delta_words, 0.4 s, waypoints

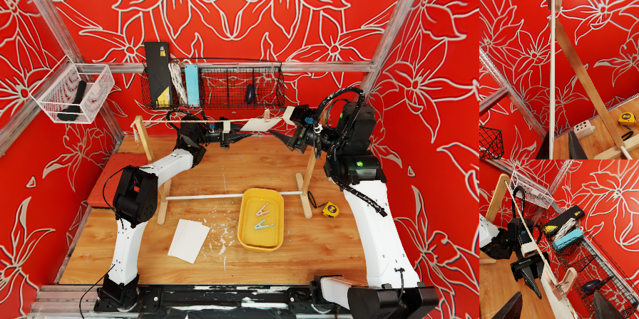R 98 397 458, -82 6 57, 44 -57 69, 59. L 25 538 565, 98 -16 -8, 2 54 -84, 16. Camera 871, 0 77 64, 100 1 0

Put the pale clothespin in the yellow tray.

R left 20 down 4 away 20 ccw 12 tipright 11 open 1 L up 4 away 4 tipaway 0 close 16
